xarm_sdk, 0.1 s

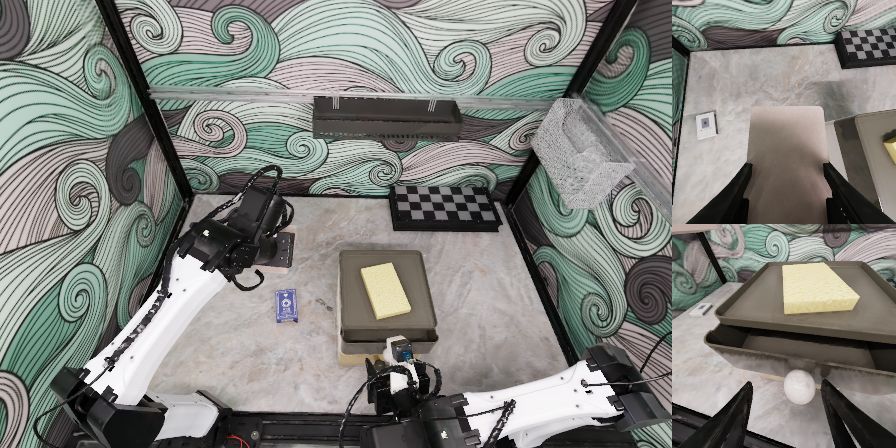R 109 -53 173, 88 24 -42, 25 -97 -3, 68. L 299 181 290, 62 -11 -78, -12 -99 5, 58. Camera -144 60 877, 66 -1 -75, 2 -100 2
right.set_servo_cartesian([109.4, -53.1, 173.4, -175.9, -65.3, 10.8])
right.set_gripper_position(623)
left.set_servo_cartesian([299.4, 181.1, 289.9, 176.5, -38.5, -4.6])
left.set_gripper_position(532)

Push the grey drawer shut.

right.set_servo_cartesian([133.5, -53.4, 178.9, -181.2, -68.0, 16.3])
left.set_gripper_position(486)
